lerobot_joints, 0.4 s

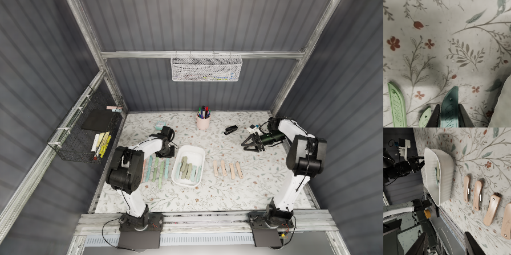R joints -12 113 86 -85 -56 -22, 326 -225 164, -4 86 -51, -4 -51 -86, 39. L joints -17 102 63 -37 -2 -16, 347 208 44, 24 -4 -97, -1 -100 3, 18. Camera -129 68 880, 64 -1 -77, -2 -100 0
{"right_j1.pos": -11.8, "right_j2.pos": 112.7, "right_j3.pos": 85.7, "right_j4.pos": -84.9, "right_j5.pos": -56.1, "right_j6.pos": -22.1, "right_grip.pos": 43, "left_j1.pos": -17.0, "left_j2.pos": 101.8, "left_j3.pos": 62.7, "left_j4.pos": -36.7, "left_j5.pos": -2.3, "left_j6.pos": -16.2, "left_grip.pos": 20}

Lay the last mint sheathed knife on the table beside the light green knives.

{"right_j1.pos": -11.8, "right_j2.pos": 112.7, "right_j3.pos": 85.7, "right_j4.pos": -84.9, "right_j5.pos": -56.1, "right_j6.pos": -22.1, "right_grip.pos": 44, "left_j1.pos": -16.5, "left_j2.pos": 105.4, "left_j3.pos": 60.5, "left_j4.pos": -31.7, "left_j5.pos": -3.0, "left_j6.pos": -16.0, "left_grip.pos": 40}
